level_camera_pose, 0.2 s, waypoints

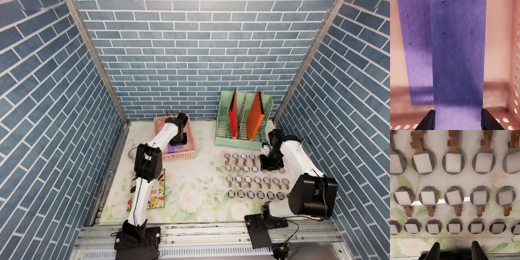R 380 757 400, -1 100 -1, 100 1 -4, 33. L -92 806 596, -1 98 22, 100 -1 10, 46. Camera 891, 1 75 66, 100 -1 0
R595689350499600499600501496033 L477701399499598522600499510046

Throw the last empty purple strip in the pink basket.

R595689350499600499600501495032 L476710402496597525599500513042
